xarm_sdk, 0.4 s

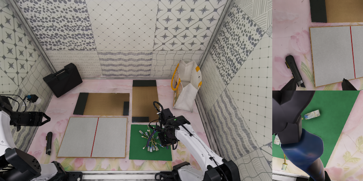R 164 -248 101, 4 1 -100, 25 -97 0, 10. L 236 400 229, 42 -25 -87, -12 -97 22, 63. Camera -116 -79 896, 63 0 -77, 0 -100 0
right.set_servo_cartesian([164.0, -248.0, 100.8, 179.8, -2.5, 14.6])
right.set_gripper_position(93)
left.set_servo_cartesian([236.3, 399.5, 229.3, 165.9, -26.0, -0.5])
left.set_gripper_position(567)

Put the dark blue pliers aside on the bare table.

right.set_servo_cartesian([164.2, -318.2, 110.1, 174.7, -0.9, 9.9])
right.set_gripper_position(0)
left.set_servo_cartesian([236.3, 399.5, 229.3, 165.8, -26.1, -0.5])
left.set_gripper_position(558)
